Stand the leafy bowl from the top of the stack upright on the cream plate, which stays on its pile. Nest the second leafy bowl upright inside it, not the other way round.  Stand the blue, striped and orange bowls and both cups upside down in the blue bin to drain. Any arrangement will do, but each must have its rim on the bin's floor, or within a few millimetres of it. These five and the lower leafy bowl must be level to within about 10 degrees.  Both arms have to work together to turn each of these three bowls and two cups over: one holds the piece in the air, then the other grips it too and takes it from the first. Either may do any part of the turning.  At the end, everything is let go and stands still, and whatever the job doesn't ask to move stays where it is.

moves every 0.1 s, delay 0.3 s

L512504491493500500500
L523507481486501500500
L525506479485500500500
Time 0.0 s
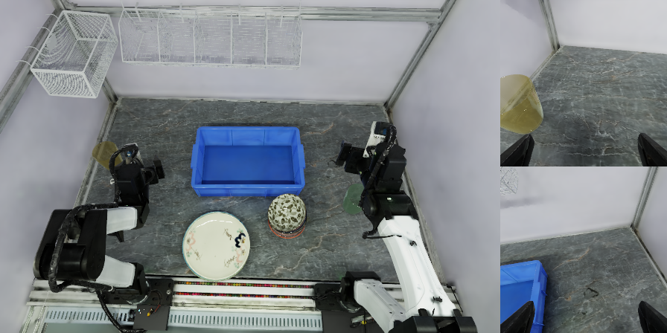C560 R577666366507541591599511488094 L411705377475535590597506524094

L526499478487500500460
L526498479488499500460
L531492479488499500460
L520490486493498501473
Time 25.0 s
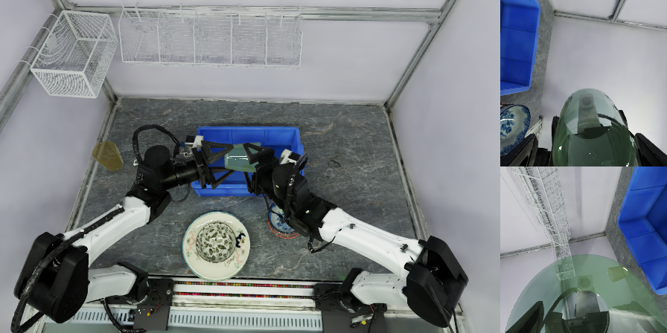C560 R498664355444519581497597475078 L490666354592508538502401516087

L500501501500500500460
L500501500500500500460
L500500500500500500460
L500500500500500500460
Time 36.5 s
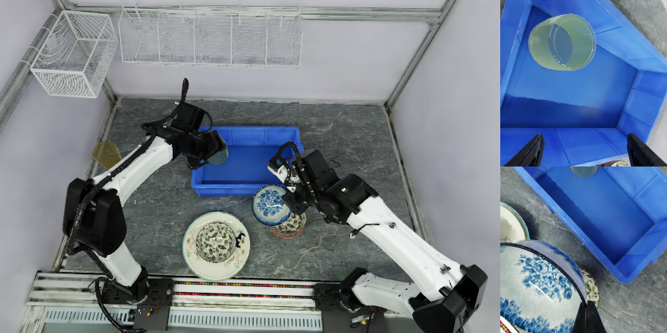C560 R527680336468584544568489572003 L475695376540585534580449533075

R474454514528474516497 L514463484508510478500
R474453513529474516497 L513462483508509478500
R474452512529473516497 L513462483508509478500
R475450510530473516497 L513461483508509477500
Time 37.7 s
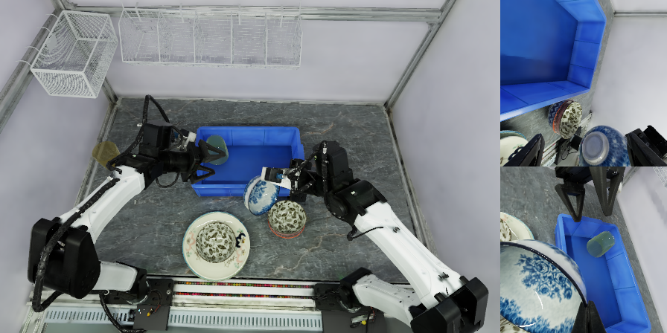C560 R515670342427553542517455587003 L479681359583550525545413522075

R482451502531471515497 L508456479510510478500
R483448502530472515497 L507457479510509479500
R485446502529475515497 L506459481510509481500
R487447500527478514497 L505462483510508484500
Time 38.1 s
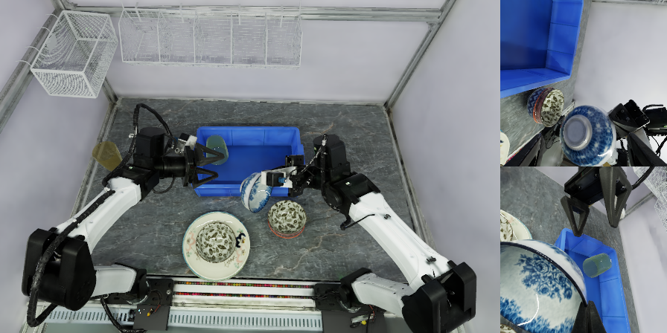C560 R511669344415544530498442581003 L481675353593531520527406519075

R491452498522483513497 L504466488509506488500
R493457500519486512497 L502473488508505491500
R495460502517488511497 L501479488507504493500
R495461505516489510497 L501485486506504494500
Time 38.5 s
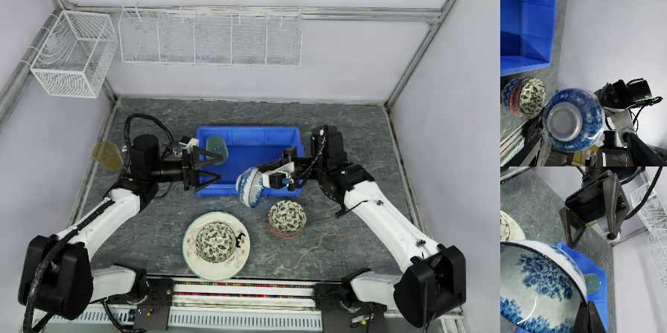C560 R507666346409536520488431571003 L482670349597517516514403518075

R495461506515490510497 L501487487505504494500
R495461505515490510497 L501487487505504494500
R497463502513492509497 L501485489506504495500
R498465501512493509497 L501484492507503496500
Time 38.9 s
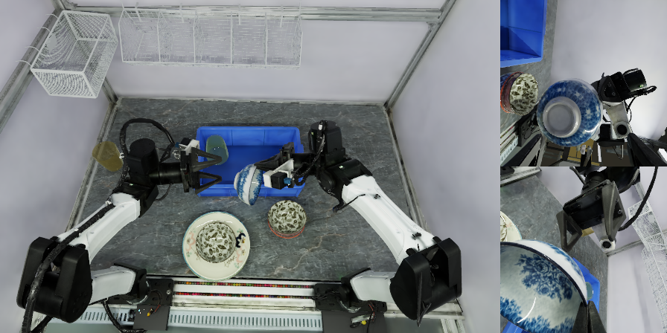C560 R506664347406532514483425564003 L482668346598510514508402517075

R499466500511494508497 L501483494508503497500
R500467500510495508497 L501484494507502498500
R500467500509495508497 L501486494506502498500
R500468500509495508497 L501486494506502498500
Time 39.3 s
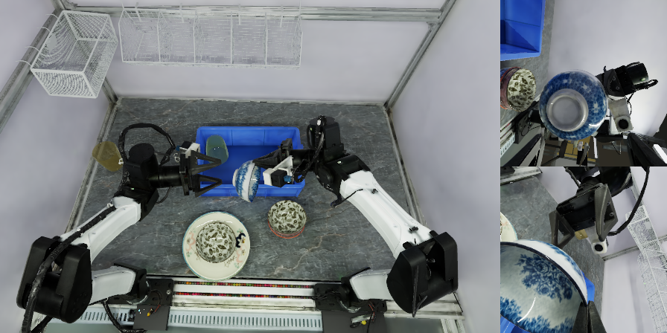C560 R505662348405531511482422560003 L482669345599508513505402518075

R500472499508496507497 L501488495506502499500
R499480498506496505497 L501492497504502499500
R499490497503498503497 L501496499
R500495498 L501498500
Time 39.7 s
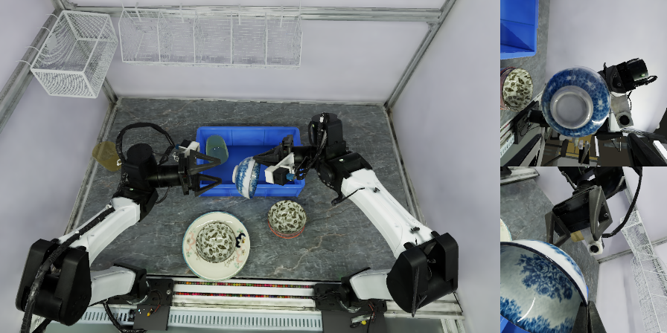C560 R505658349404527511484419556003 L482666344599506512504401515075

R501498499 L501499501
hold
hold
L500500502
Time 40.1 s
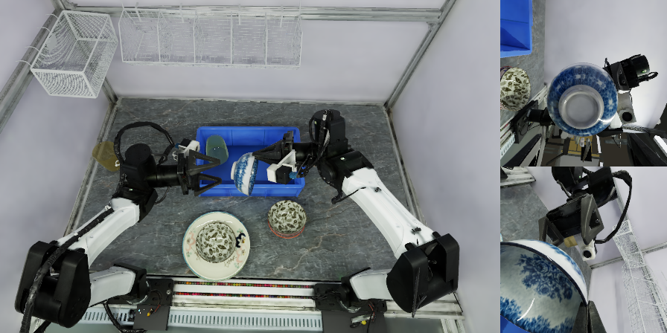C560 R504654348403523509485416552003 L482665343599505511503401513075

hold
hold
R500503500
R500504501
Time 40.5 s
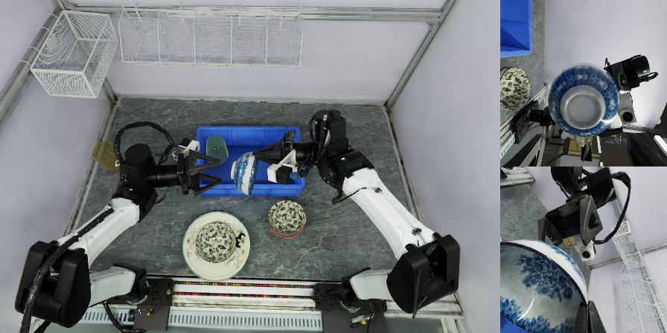C560 R504654348403522509485416552003 L482665343599505511503401512075

R500504501
R500504501
R500504501 L500498501
R500504501 L500498501
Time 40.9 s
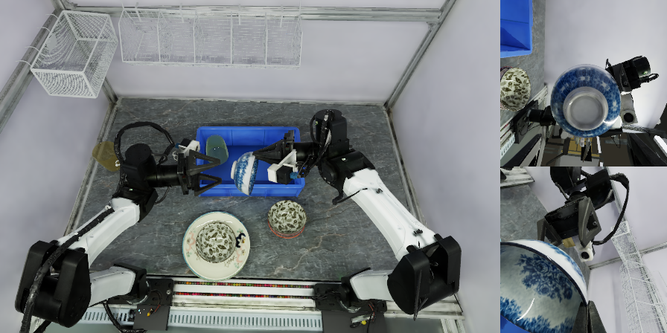C560 R504653348403522509486416552003 L482665343599505511503401513075

R500504501
R500504501
R500503500
R500503500
hold
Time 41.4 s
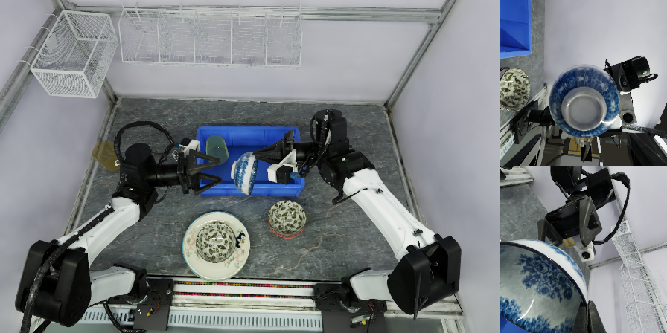C560 R504653348403522510486416552003 L482665343599505511503401512075

hold
hold
hold
L509501503500501499500
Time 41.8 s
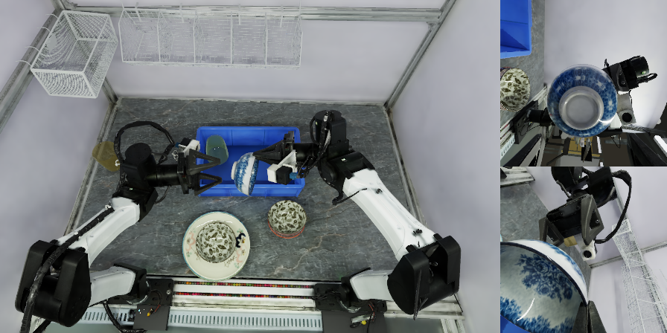C560 R504654348403523510486416552003 L482665343599505511503401512075

L516501505501502497500
L517501506501502497500
L516499504500501497500
L514496503
L514495503
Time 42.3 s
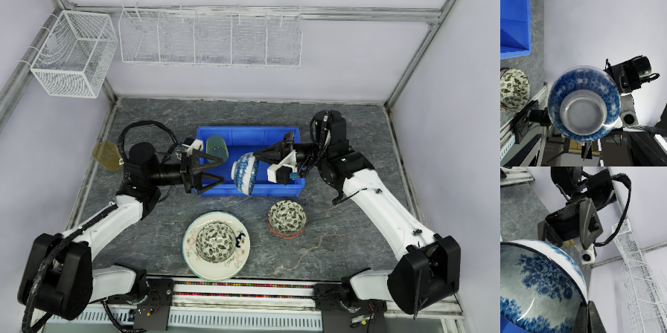C560 R504654348403523510486416553003 L485666344600504508503401513075

L512497503
L508498503
L507498502499499499500
L508498501
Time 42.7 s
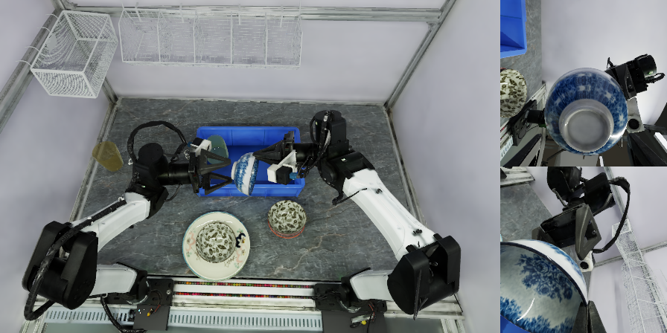C560 R504654348403523510486416553003 L489667344600503506502401512075

L510499500499501499500
L510499500
L507499501
L504498501
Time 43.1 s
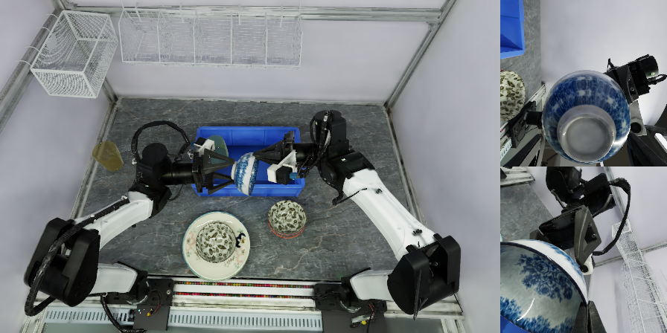C560 R504654348403523510486416553003 L491667344600502506502401512075

L502497501
L502497501
L502497501
L502498501
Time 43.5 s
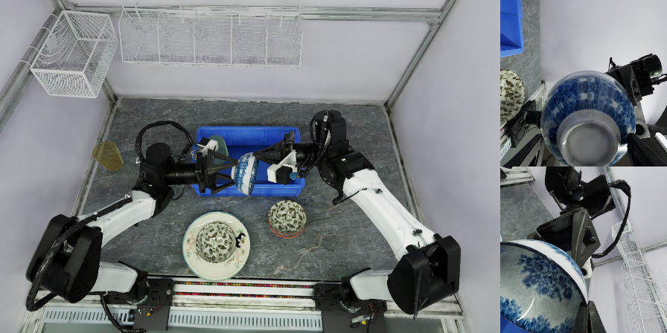C560 R504654348403523510486416553003 L493667344600502505502401512075

L501498500
hold
L500500500499500500460
L500500500499500500460
L501501499500500501460
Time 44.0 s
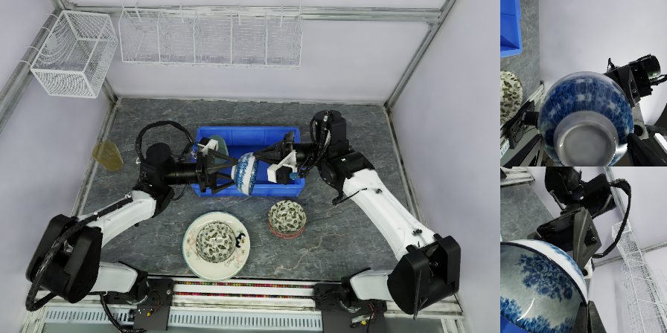C560 R504654348403523510486416553003 L493667344600502506501401512075

R496499498 L502500496501502500460
R496499498 L502500496501502500460
R497499498 L502500496501502500460
R497499498 L502500496
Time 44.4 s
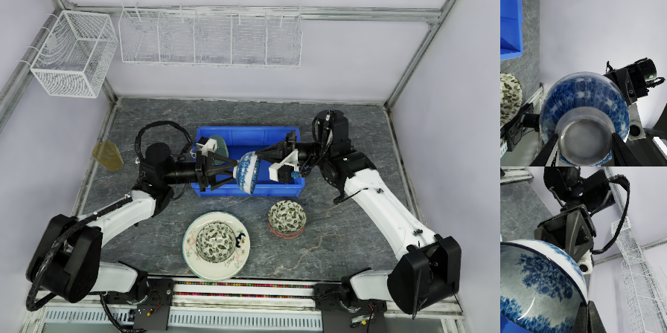C560 R506654349403523511486416553003 L493667345600502508501401514046

R497499498 L502500497
R497499498 L502500497
R497499498 L502500497
R497499498 L502500497
R497499498 L502500497
R497499498 L502500497
R497499498 L502500497
R497499498501498500526 L502500497
R497499498501498500526 L502500497
R497499498500499500519 L501500497
R501499502 L498500501
R502500503 L497500502
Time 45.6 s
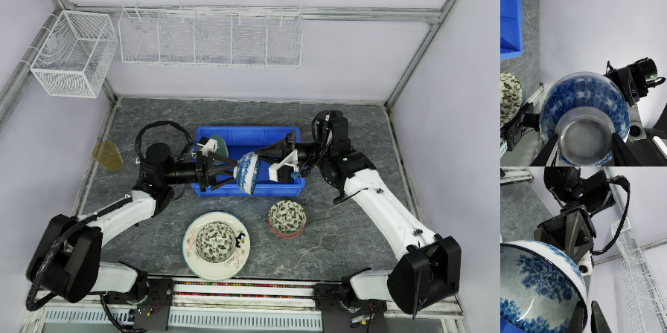C560 R505654348403523510486416553018 L493667345600502507501401514046

R502500503 L497500501
R502500503 L498500501
R512501499499500499500
R523503495498499497500
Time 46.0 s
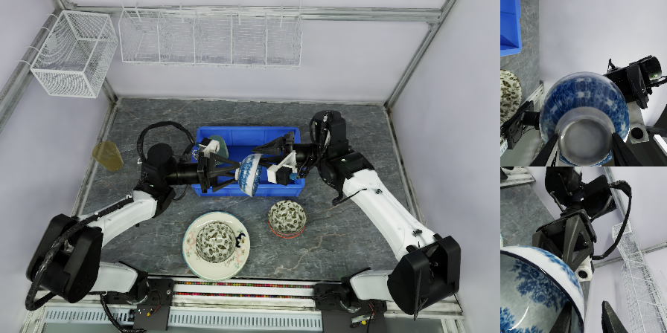C560 R504654348403523509485416552028 L494667344600502506501401513046

R531508493496501493500 L491510500499500505490
R534510489494503490500 L483521500497499510490
R528515482493504487500 L481524502498498516490
R524519479493505484500 L484519502501497520490
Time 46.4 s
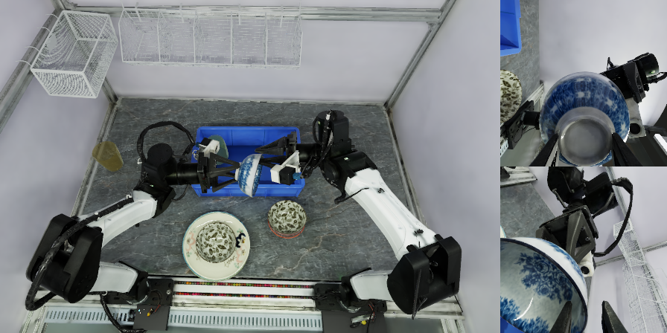C560 R508655348404525510484417553028 L494667344600502505502401513046

R521525479492506481500 L488509503506498523490
R521528482492507479500 L488507506508497525490
R521530482492508478500 L487509508507496527490
R521531481492508478500 L486513508506496528490
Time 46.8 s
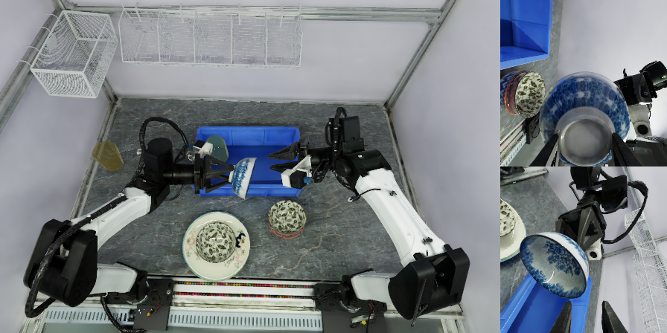C560 R515658345407535512478422558028 L489673346598517508516402514046

R522530480492508478500 L485514508505496529490
R521532479491508478500 L486516509504496529490
R521535478490508477500 L485517510503495529490
R521537478489508477500 L487516508503496529490
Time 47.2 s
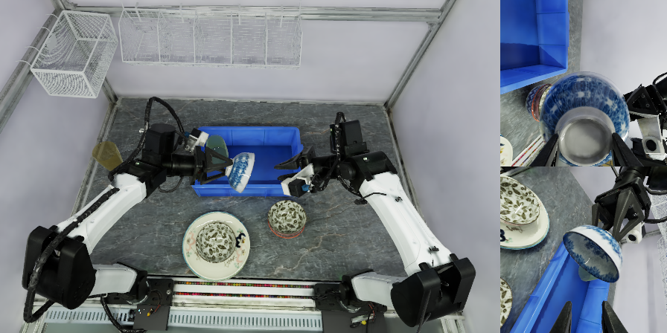C560 R520665341416551515469430565028 L487672351592537515537407504046

R522539477488509476500 L487512508504496529490
R524541476487510476500 L487510509505496529490
R525541475487510476500 L486509510505495529490
R525540475488510476500 L485509511505495529490
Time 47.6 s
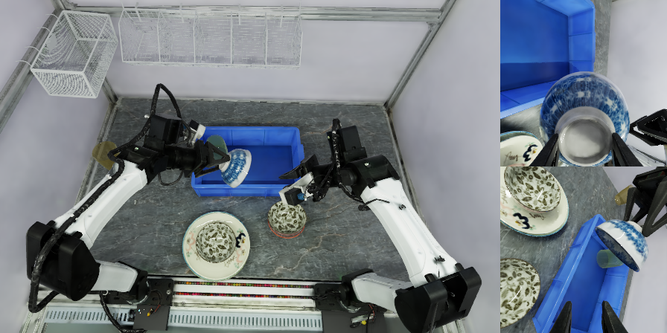C560 R523670337425564517462438569028 L483674356580556522557418500046

R526539476488510476500 L485509512505494529490
R526538476488510476500 L484509513506494529490
R527538476488510476500 L484509514507494529490
R527537475489510476500 L483510515507494529490
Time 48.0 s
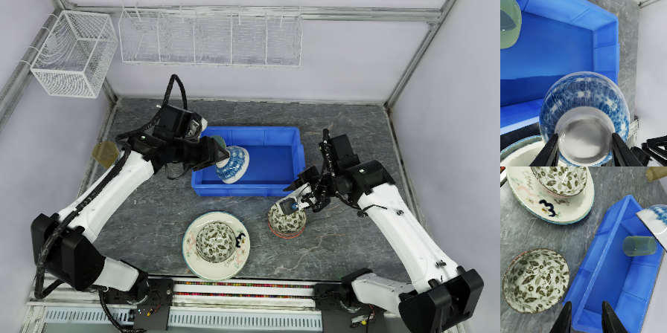C560 R527678332440578516457452576028 L481676360562572530576435497046

R527536475489510477500 L484511515507493527490
R526532477490509478500 L485511514507494525490
R525528480491508481500 L485509512507494522490
R521521484493506485500 L488504508505495516490
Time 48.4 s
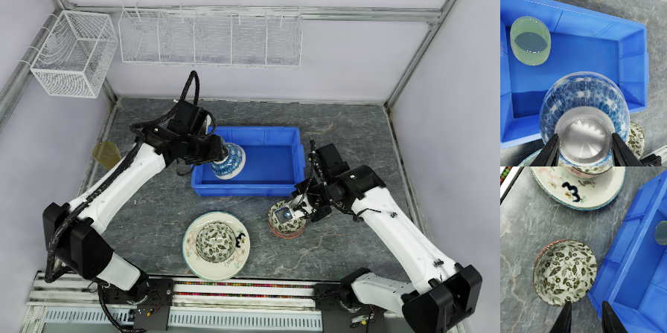C560 R531687326458590512455468584028 L479679365539584538591460495046

R518520484493505487500 L490503506504496512490
R516519484493503488500 L493503504503497510490
R515520483493502488500 L496505503503498510490
R515520483493501488500 L498507502502498509490
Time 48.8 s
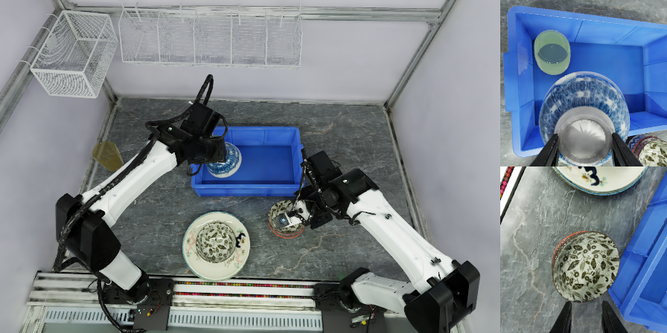C560 R534691323469594510457477587028 L478682368524587543597475496046

R515519483493501488500 L498507502502498509490
R515519483492501489500 L497507503502498509490
R515518484493501489500 L496505503502498508490
R514516486493501491500 L496503503502498506490
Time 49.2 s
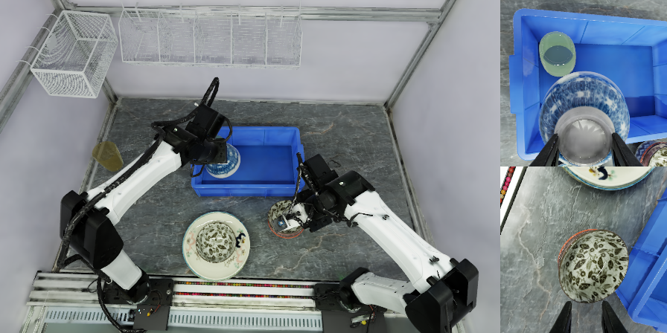C560 R535694321474596508457481588028 L477685369518588544598482496046

R513514487494500491500 L496500502502498505490
R513512488494501492500 L496498502503498504490
R513512488495500492500 L496498502502498504490
R513511488495500493500 L496498501502498504490
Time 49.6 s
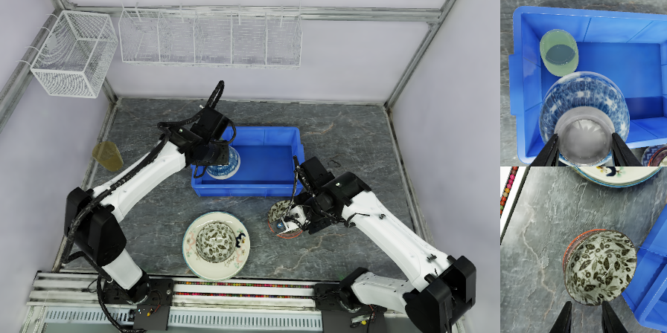C560 R535695320476597507457483589028 L477687369515589544599486496046

R511510489495500494500 L497498501502498504490
R508506493497500496500 L497498501502498503490
R504503497498500498500 L497498501
R502501499 L498499501
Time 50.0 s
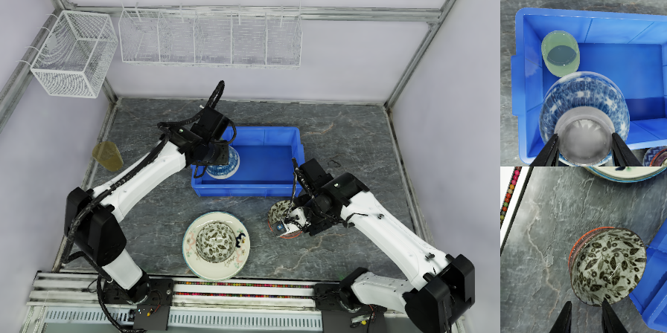C560 R537697319480598504457487589028 L477687369513588545599487496046

hold
hold
hold
hold
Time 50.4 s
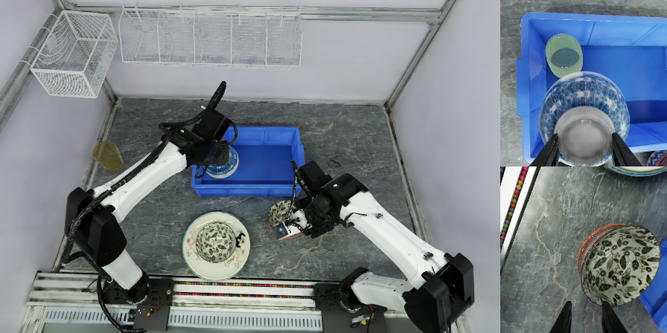C560 R538698317483598502457491590028 L477687369511588547599490497046

hold
hold
R496506501 L502516500496500502490
R492512502501500501500 L503530502492501503490
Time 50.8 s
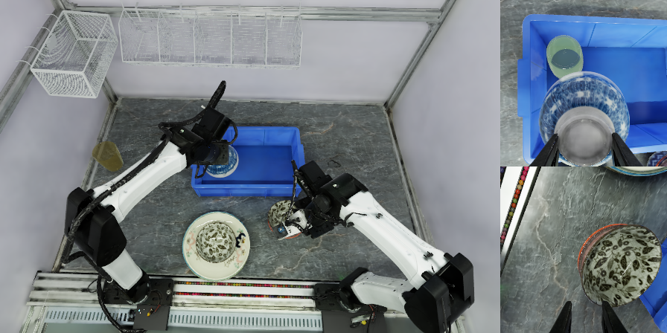C560 R538698317483598502457491590028 L477686370511588547599489497046

R491515503502501502500 L504538503490501504490
R490516503502501502500 L504543504489501504490
R490515504502501502500 L504541504490501503490
R491512505502501502500 L504532504492501502490
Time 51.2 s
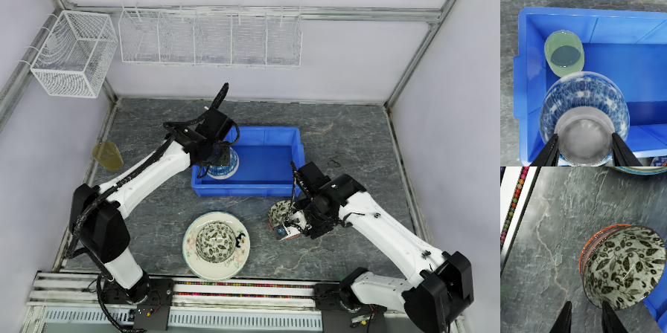C560 R538701317483599501456492590028 L477691370508590543600492498046

R493512504 L505531505493501500490
R494511503 L506531507495500499490
R495511501501500501500 L505529506496500499490
R495509500 L503527503497501499490
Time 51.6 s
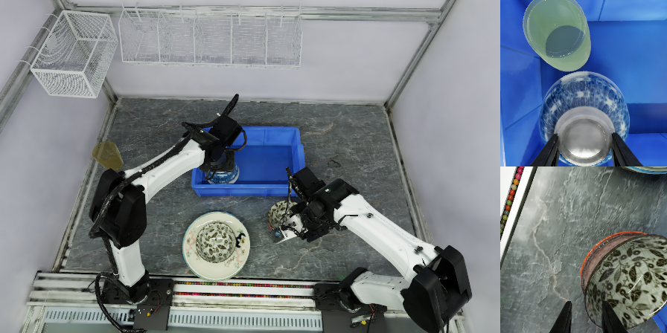C560 R537705316484599500456493590028 L478704371502594534600499498046

R495506502 L500522499497501498490
R496503502 L498519496497500499490
R496501503 L496517493496500499490
R496500503 L495516491495501500490
